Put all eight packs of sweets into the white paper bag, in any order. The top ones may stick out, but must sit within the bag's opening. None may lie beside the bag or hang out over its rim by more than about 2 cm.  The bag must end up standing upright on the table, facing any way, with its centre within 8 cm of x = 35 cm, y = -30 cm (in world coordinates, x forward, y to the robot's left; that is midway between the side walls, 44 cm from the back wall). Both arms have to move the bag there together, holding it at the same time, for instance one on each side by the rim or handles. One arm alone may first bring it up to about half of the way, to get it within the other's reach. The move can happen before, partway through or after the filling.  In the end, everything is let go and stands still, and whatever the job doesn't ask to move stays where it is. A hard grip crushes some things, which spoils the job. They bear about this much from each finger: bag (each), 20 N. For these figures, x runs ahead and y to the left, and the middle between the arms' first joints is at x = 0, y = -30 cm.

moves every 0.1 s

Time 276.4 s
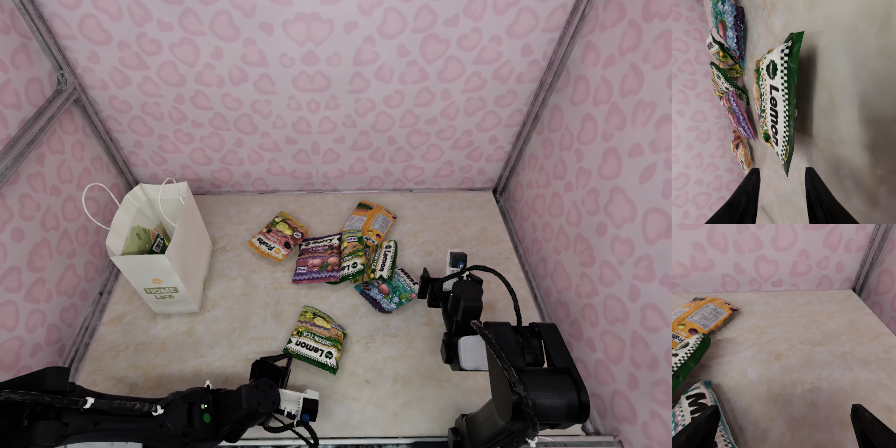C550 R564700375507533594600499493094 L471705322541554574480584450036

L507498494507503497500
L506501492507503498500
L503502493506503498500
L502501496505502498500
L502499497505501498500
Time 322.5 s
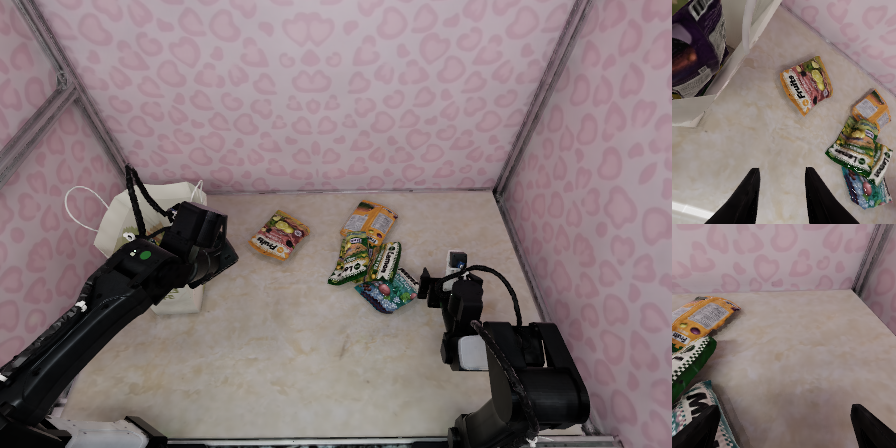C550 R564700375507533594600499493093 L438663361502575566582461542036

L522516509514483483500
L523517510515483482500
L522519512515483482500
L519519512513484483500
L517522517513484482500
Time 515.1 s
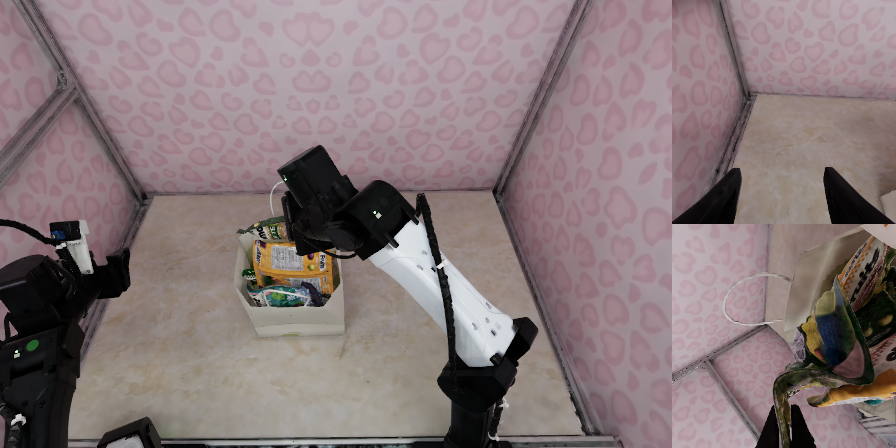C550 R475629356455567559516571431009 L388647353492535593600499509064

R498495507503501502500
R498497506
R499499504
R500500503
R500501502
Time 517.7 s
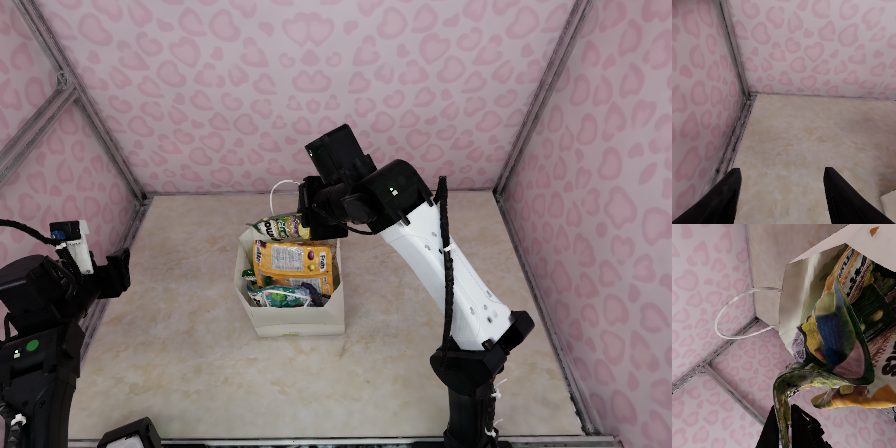C550 R480630360448571547511560421009 L388647353492535593600499509064

R498526489486497498500
R497527489487497498500
R497527489487496498500
R497526490488497498500
R498519489489497499500
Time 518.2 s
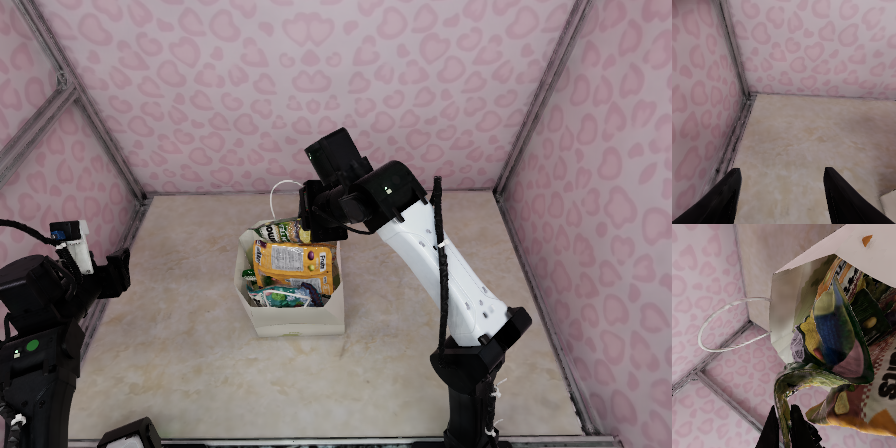C550 R480634361449574544512556418009 L388647353492535593600499509064

R498517487490497499500
R498515487490497499500
R498515487490497499500
R499515487490497499500
R499514487490497499500
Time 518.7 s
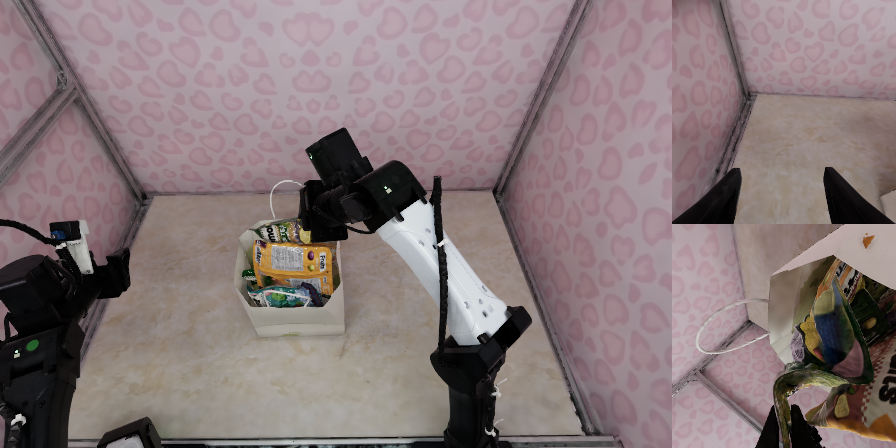C550 R480635361448574543512555418009 L388647353492535593600499509064

R499514487491497498500
R499514489492498498500
R499512490493499498500
R499511492494499498500
R500510493495499498500
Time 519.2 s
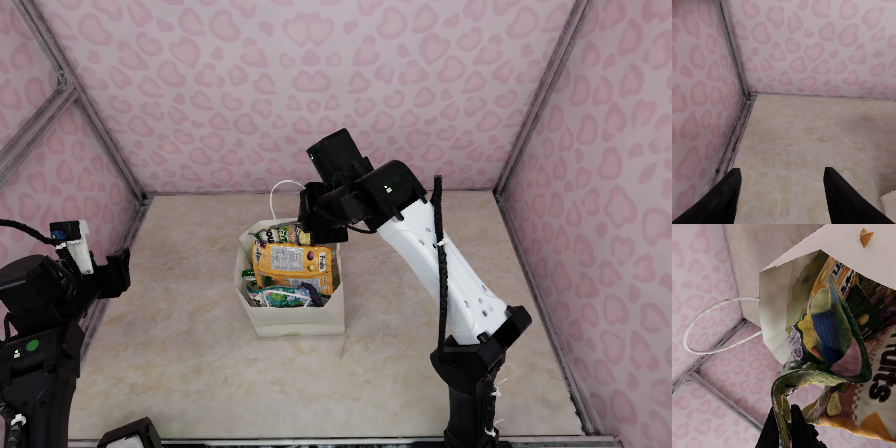C550 R479635359447575539512553416009 L388647353492535593600499509064

R500509495496499498500
R500508496497500497500
R501506498498500497500
R502504500
R503502503
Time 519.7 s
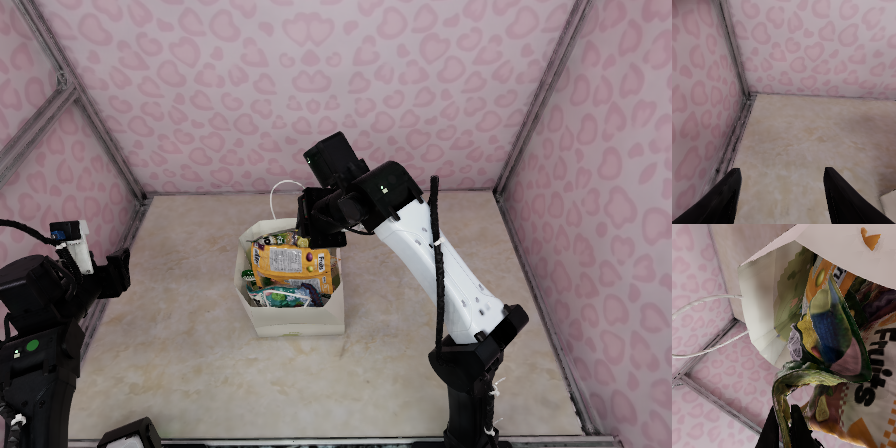C550 R479637357447577534514548413009 L388647353492535593600499509064

R503500505
R503500505502501499500
R503500505
R502499504
R502499504
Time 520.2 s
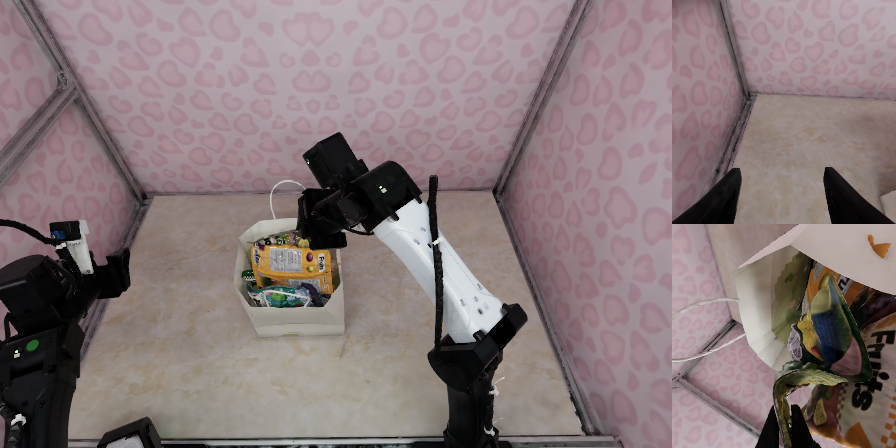C550 R479638357447578534515547413009 L388647353492535593600499509064

R502497504
R502496504
R501496503
R500496502
R499497504503501500500
R498498507503501500500
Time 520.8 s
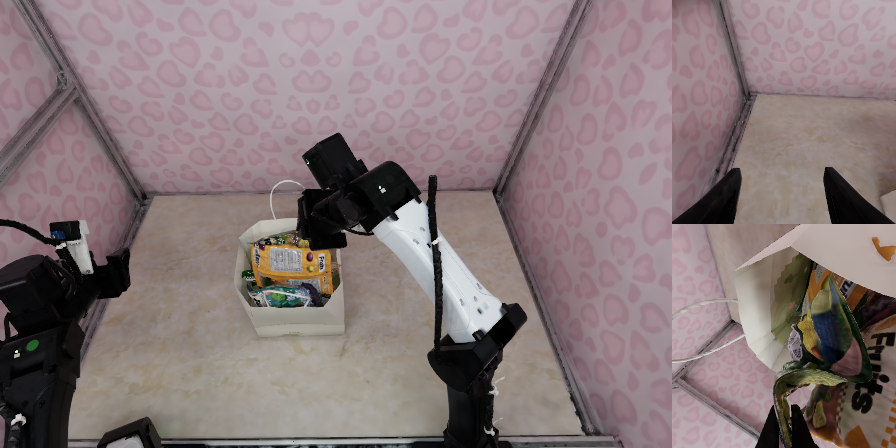C550 R479639357448578534515547413009 L388647353492535593600499509064

R498498510504502500500
R498498510504502500500
R496499512504502500500
R495500514504502501500
R493500516504501501500
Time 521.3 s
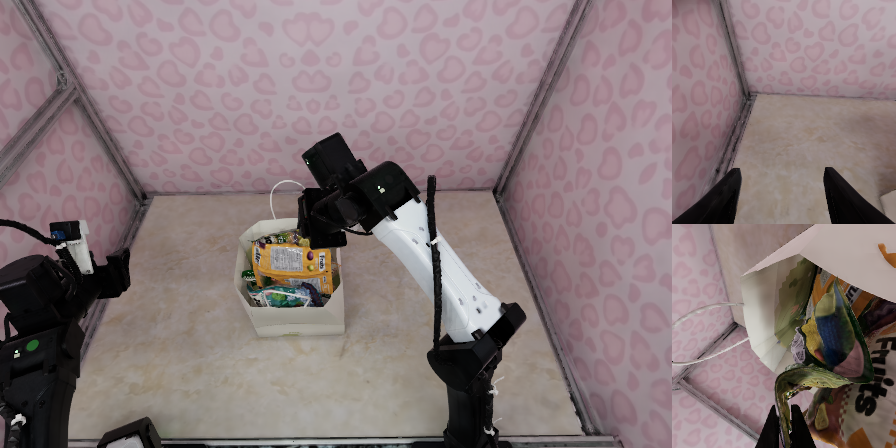C550 R479639358449578536515549414009 L388647353492535593600499509064

R493500514504501501500
R492500514504501501500
R491501515504501501500
R490502517504501501500
R491502516504501501500
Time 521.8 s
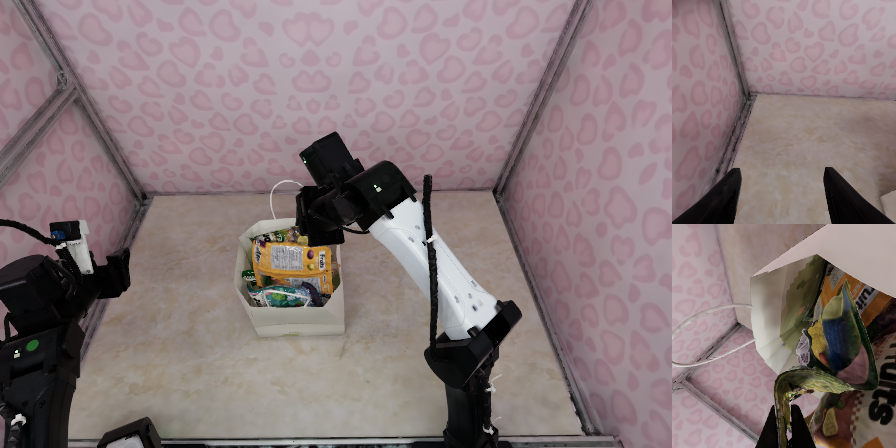C550 R478639361449577538515551415009 L388647353492535593600499509064

R491503515503501501500
R491505515503501501500
R490506516
R491506514
R491507514
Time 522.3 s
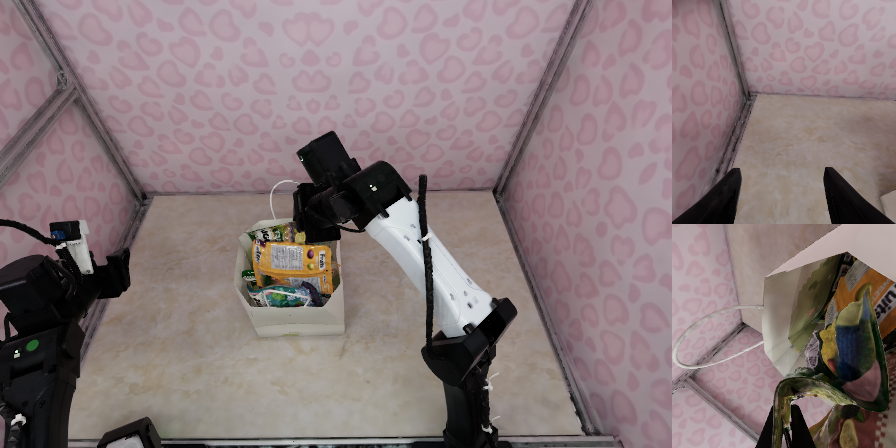C550 R476639364449576540514554417009 L388647353492535593600499509064

R491508513
R491510514500501501500
R492509511
R493511511
R493513511
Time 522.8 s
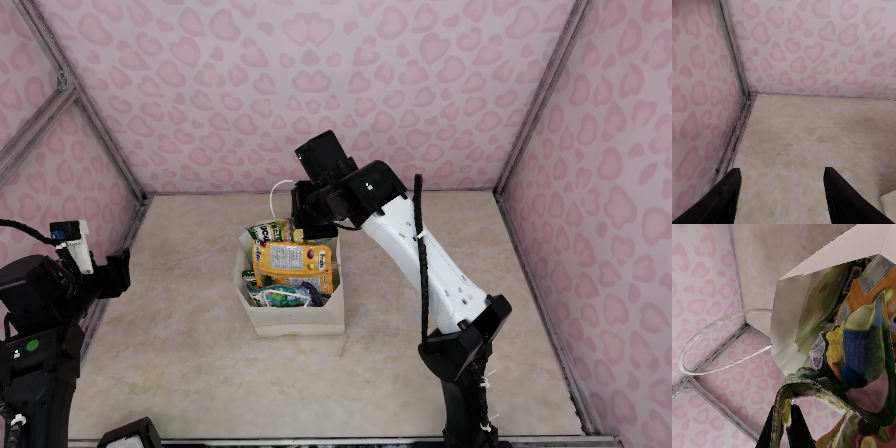C550 R475642366450576541514554417009 L388647353492535593600499509064

R492513511498501500500
R492502510
R492502510
R493503510
R493505511500501502500
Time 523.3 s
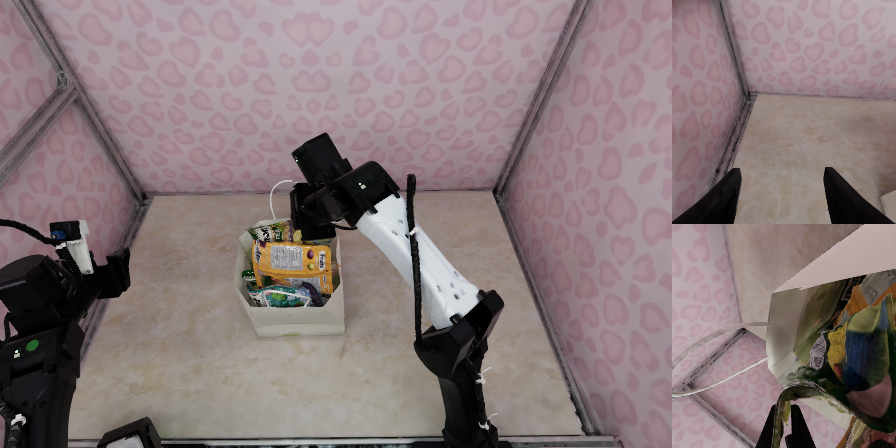C550 R475644368451577541514553416009 L388647353492535593600499509064

R493505510
R493505509
R494504507
R494503506
R494503506
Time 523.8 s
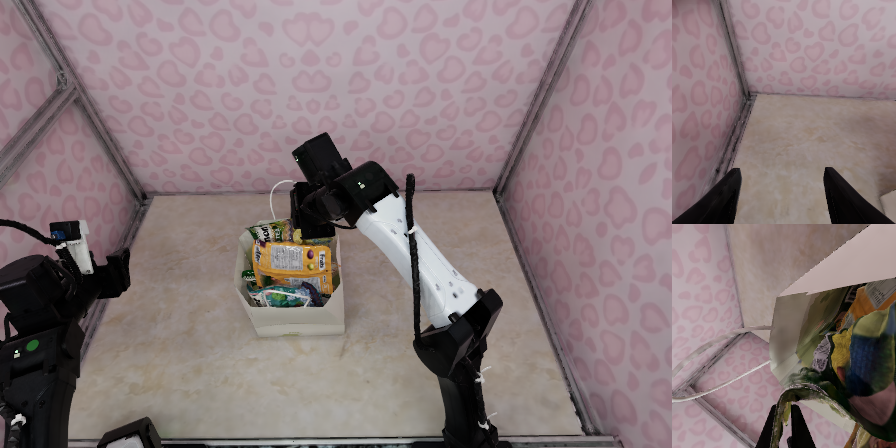C550 R474644369451577541513554417009 L388647353492535593600499509064

R494503506
R494503504
R496502502
R499498500
R500493499
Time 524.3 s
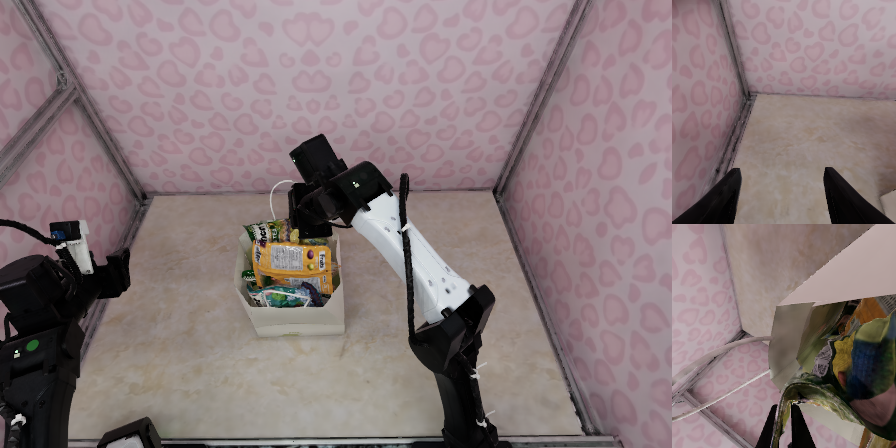C550 R473647371451577540513552416009 L388647353492535593600499509064

R500493499
R500493499
R500493500
R500493499
R500493500
R500493500
R500493500
R500493500
R501494500
R500494500
R500494500
R500494500
R500494500
R500494500
R500494500
R500494500
R501497501
R502500503
R502504504
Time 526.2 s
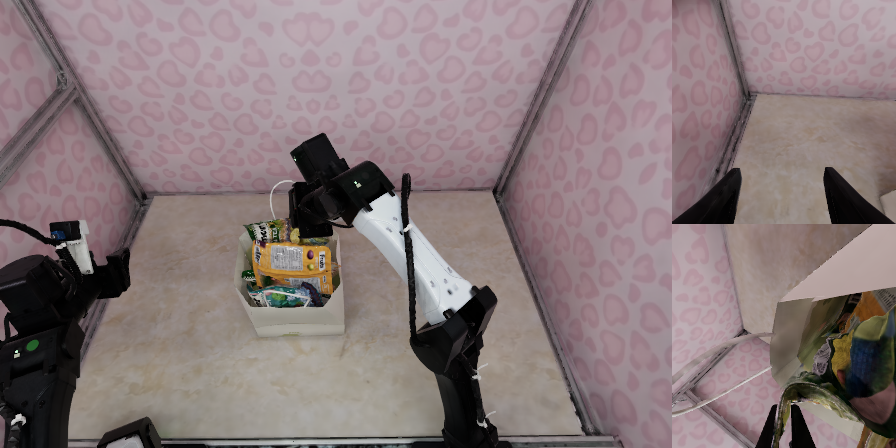C550 R474646371451577541512553416009 L388647353492535593600499509065

R500506505
R500509507
R500511507
R501514507
R502512506
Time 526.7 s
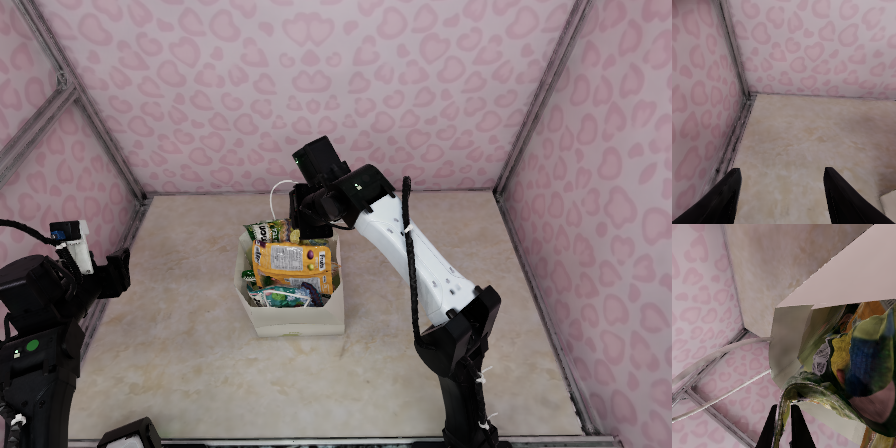C550 R474648371449576541512553416009 L388647353492535593600499509065

R502513506501499499500
R502512505
R501512505503498499500
R501508505503498500500
R499504505503499500500
